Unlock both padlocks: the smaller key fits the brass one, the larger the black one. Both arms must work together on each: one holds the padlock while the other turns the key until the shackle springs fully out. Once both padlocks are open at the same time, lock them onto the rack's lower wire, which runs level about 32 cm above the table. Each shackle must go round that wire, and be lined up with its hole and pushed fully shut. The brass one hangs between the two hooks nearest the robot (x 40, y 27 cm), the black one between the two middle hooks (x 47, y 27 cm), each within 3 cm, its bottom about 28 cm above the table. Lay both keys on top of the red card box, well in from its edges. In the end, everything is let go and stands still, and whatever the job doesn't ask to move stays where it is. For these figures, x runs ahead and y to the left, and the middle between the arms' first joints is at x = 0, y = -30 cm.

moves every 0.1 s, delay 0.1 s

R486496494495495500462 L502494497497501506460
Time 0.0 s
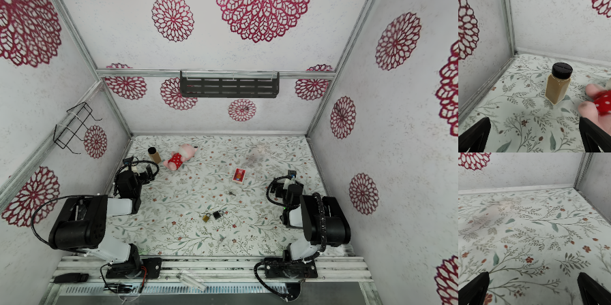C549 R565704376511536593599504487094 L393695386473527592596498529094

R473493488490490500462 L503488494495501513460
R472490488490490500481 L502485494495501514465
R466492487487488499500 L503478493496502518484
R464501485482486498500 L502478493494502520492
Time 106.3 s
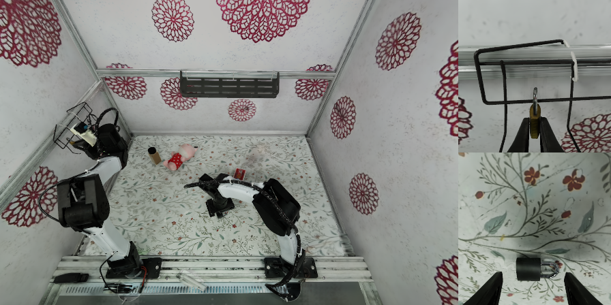C549 R488714336498600501594501533065 L344650386400499506506501600011

R506517495497499496500
R506517496497499496500
R506516496497499496500
R506516496498499497500
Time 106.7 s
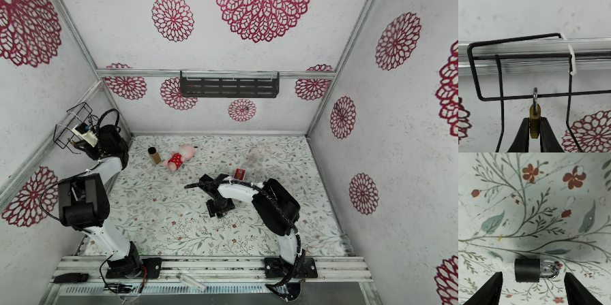C549 R488715336499600500594501533065 L344651386400499506506503600011

R505513496498499497500
R504508497
R501503499
hold
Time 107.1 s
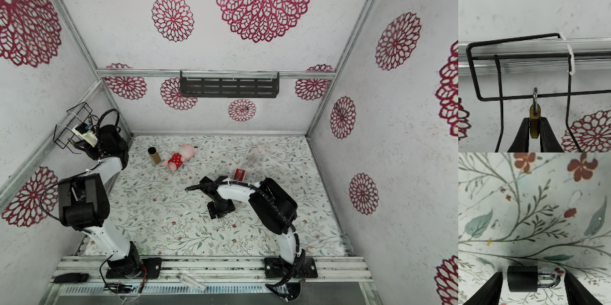C549 R489719335501600499594499533065 L344651386400499507507503600011

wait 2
R501501500 L500499500500500500514
R500502500 L500499500500500500511
R500502500500500500460 L500499500500500500509
R500502500500500500460
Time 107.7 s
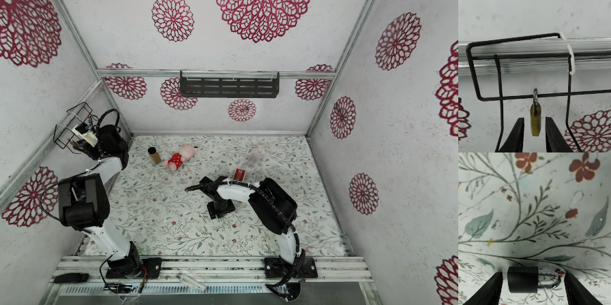C549 R489719335501600499594499534057 L344651386400499507507503600022

R501501500500500500460
R501501500500500500460
R501502500500500500460
L505499498
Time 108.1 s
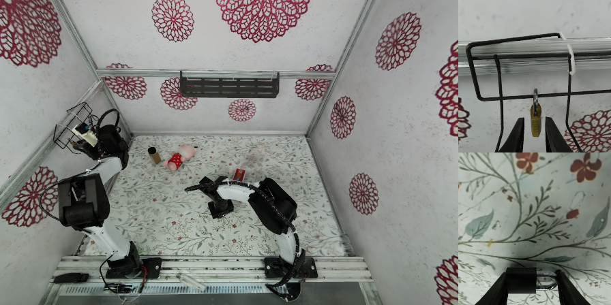C549 R489719335501600499594500534050 L344651386400499507507503600021

L510499496500498500500
R502501499 L515499496
R502501499 L518499494
R501490500 L523499493
R501478500499501500490 L525497491500497500500
R497467504498505503490 L529494492501498500500
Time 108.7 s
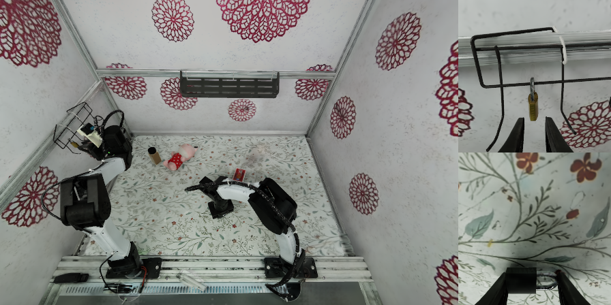C549 R489719335501600498594499534050 L349652386400499507507505600021

R494457507498508505490 L532492494502500500500
R486451512499513509490 L537490498496505500517
R486448515498517512490 L541488500490509501517
R490456513498516510490 L532490499490507501509
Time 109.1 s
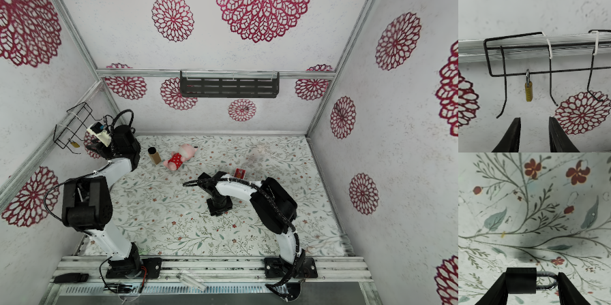C549 R487712336499600495595502530050 L359651387401499512512505599033

R489456513497518511490 L533490499487509502500
R487455513496519513490 L535491500483510503500
R488460512497516512490 L529494499485508502500
R486459514497518513490 L534492499484510503500
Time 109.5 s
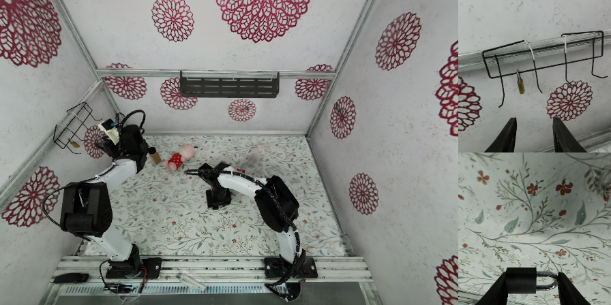C549 R483704341491599492598511515050 L370648388403499522522516596038

R485458514496520513490 L536492500482512504500
R486462512497517512490 L529493499485510504500
R485463515496518513490 L533493498484512505500
R485465516494520514490 L536495498482513506500
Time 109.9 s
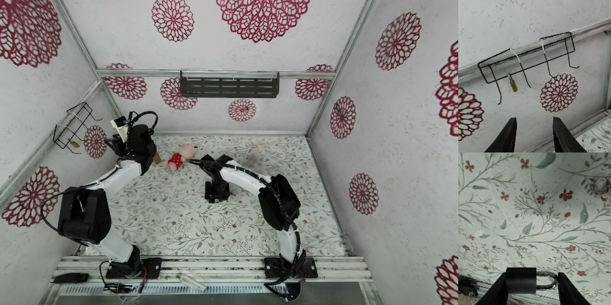C549 R479697345481598491598519500050 L380645388406499534532529590038

R487469514495516512490 L528496497485510505500
R484470516494517513490 L533495497485512506500
R482472516492519513490 L535496495483513507500
R479471519490521515490 L541497493481516509500
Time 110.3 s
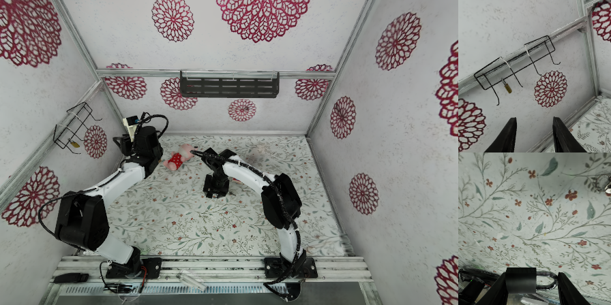C549 R476691349471595490595528484050 L390644387411500545541542581038

R478470522489523516490 L546496492481518510500
R483475517492517513490 L544498490481518511500
R487479512496511510490 L543500489481517512500
R490483507498506508490 L541502487481517513500
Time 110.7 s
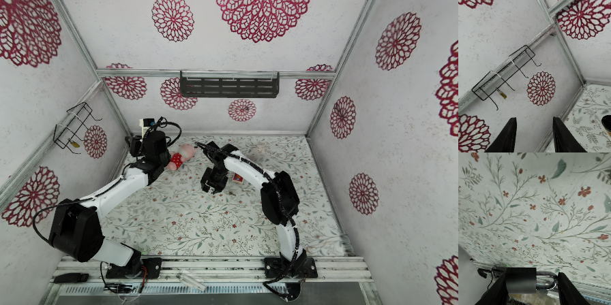C549 R472687354460591487587534465050 L403642384421501561550559564038

R492484507500504507490 L541504486481517513500
R493484508501503506490 L539505484482517514500
R494485508501503506490 L538506483483517515500
R494486508502502505490 L537509481484517516500
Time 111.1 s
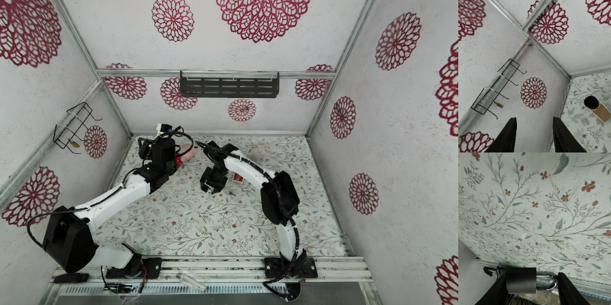C549 R471686354458590487586535462050 L416642380434504575553574542038

R496489506502502504490 L536509480485517516500
R498493503 L535510479486517516500
R499496501 L533510478487517516500
R500496500 L532512477487517517500
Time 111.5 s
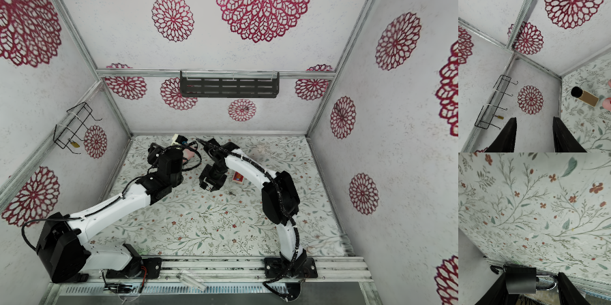C549 R470683356454588488584538460050 L427644374449506586546586521038

R501497500 L531514477488517517500
R501497500 L530516476489517518500
R501497500 L529517475490517518500
R501497499 L527518474491518518500
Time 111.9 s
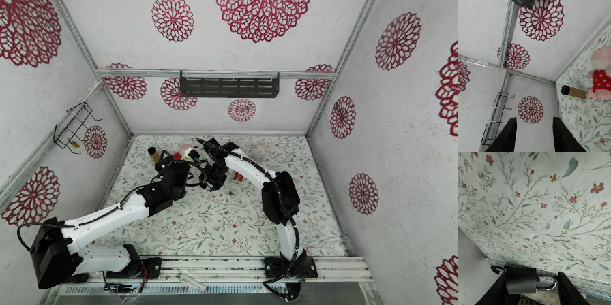C549 R470683356454588489583538460050 L437648367466509593533594503038

R501497499 L526518473492518518500
R501497499 L524519472493518518500
R501497499 L524519472493517518500
R501498499 L523521472494517518500
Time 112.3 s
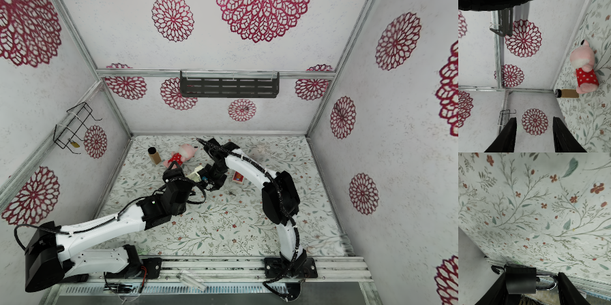C549 R470683357454588489583539460050 L445653359483513598514598490038

L521522472495517518500
L519525471496518519500
R501502499 L518524471497518518500
R501502499 L517523471498518517500
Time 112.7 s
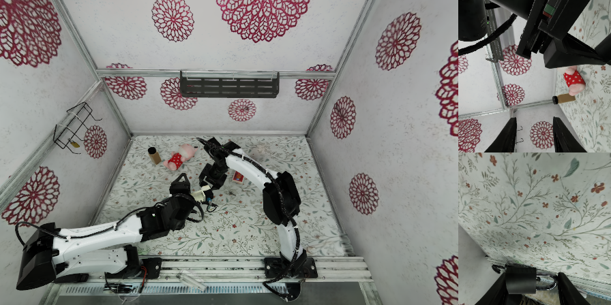C549 R470682356453588489583539460050 L451660351500517599491598483038

R501502499 L517522471499518516500
R501502499 L516522471500518516500
R501502499 L515522472500518515500
R500502500 L515521480501516513500
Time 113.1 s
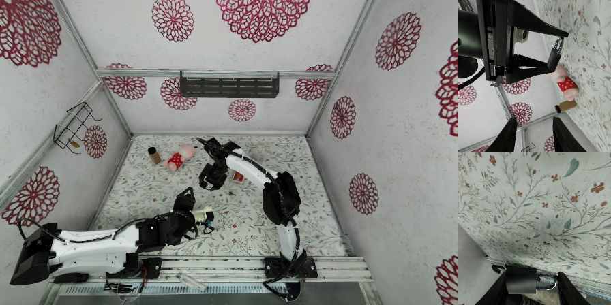C549 R470682356453588489583539460050 L456669342517522596468593484038

L514519488501514511500
L515516504501511507500
L517513514501508504500
L515508515502506501500
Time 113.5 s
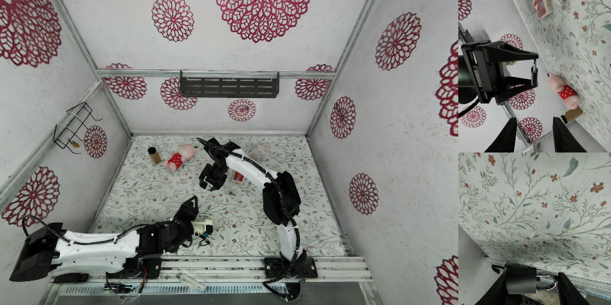C549 R470682356453588489583539460050 L460676340527526593453587489038

L514502515502504498500
L513497514502503496500
L511496515502502495500
L510496514502501495500
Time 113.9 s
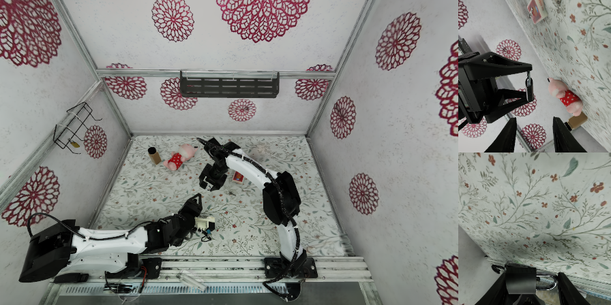C549 R470682356453588489583539460050 L462679345529527592449585491038

L509494511502501494500
L509494510502501495500
L508493510502501495500
L508493510502500495500
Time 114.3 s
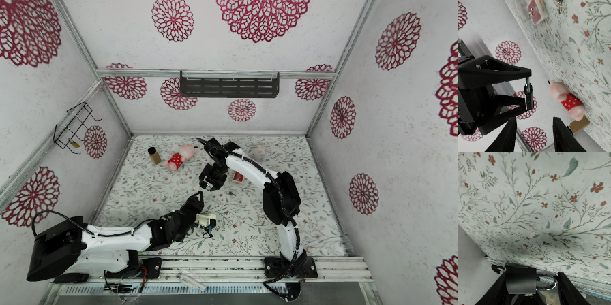C549 R470682356453588489583539460050 L464680348530527592449585491038

L508493510502500495500
L507491507502500495500
L507489505502500494500
L506488504502500494500
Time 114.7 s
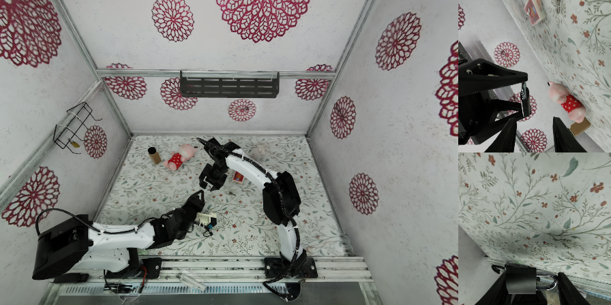C549 R470682356453588489583539460050 L464682350530528591448585491038

L506488504502499494500
L505488504502499494500
L505488503502499494500
L505489503502499495500
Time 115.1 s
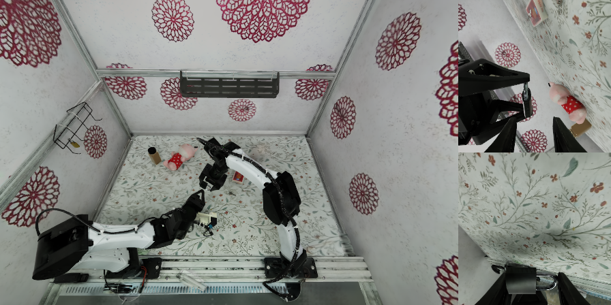C549 R470682356454588489583539460050 L465681351531527591449586491038

L504492502502499496500
L502496502501499497500
L499499501
hold
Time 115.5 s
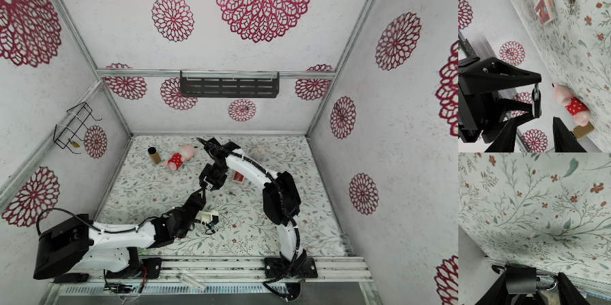C549 R470682356453588489583539460050 L466679351532525592452588493038

hold
hold
L502499504501500499500
L505499508501501497500
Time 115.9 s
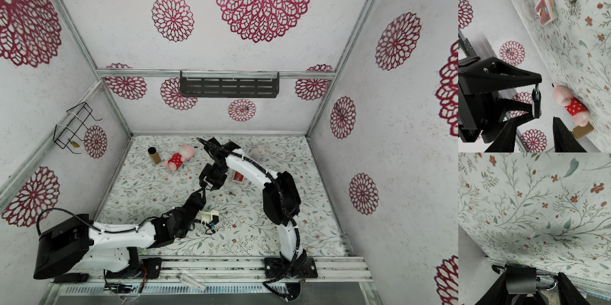C549 R470682356453588489583539460050 L466679351532524592453588493038

L505501512
L507503512501502500500
L508502511501503501500
L508502510501504501500
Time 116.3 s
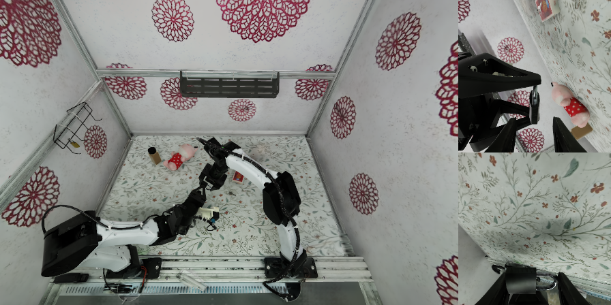C549 R470682356453588489583539460050 L466680355530524593455589492038

L507501509500504501500
L507501508500504501500
L508501505500504502500
L507502505500504502500
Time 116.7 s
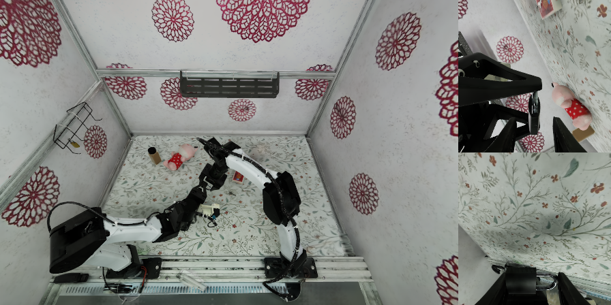C549 R470682356453588489583539460050 L466681359529523593455589492038

L506503506500503502500
L503502507500502502500
L502501507500502503500
L501500505
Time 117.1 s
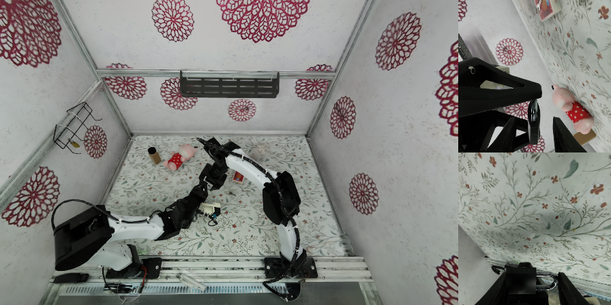C549 R470682357454588490583539461050 L467682360530524592454589492038

R501500498 L501500504
R501501497 L501500503
R501501496 L501500502
R501501496 L501500502
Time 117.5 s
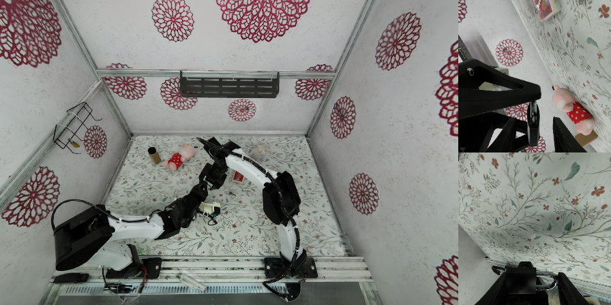C549 R470682357453588491583540461050 L467682361531525592454588492038

R501501497 L501500502
R501501497 L501499502
R501501497
R501501497
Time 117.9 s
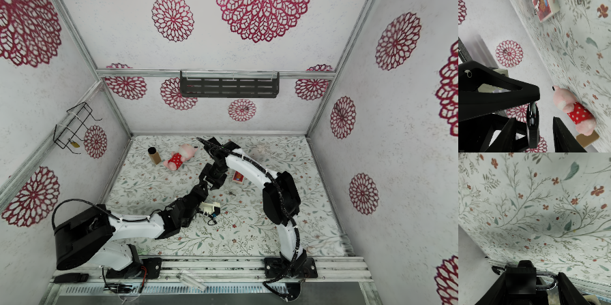C549 R470682357454588490583540461050 L467682361531525592452587492038

R501501497
R501501498
R500501498
R500500498
R500501498
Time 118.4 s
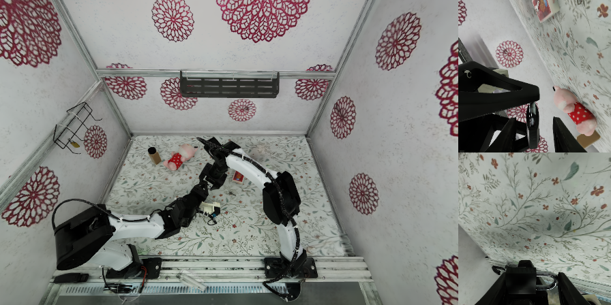C549 R470682357453588490583540461050 L467682361531525592452587493038

hold
L499499500500499499462
L499500500500499499462
L498502500500499500485
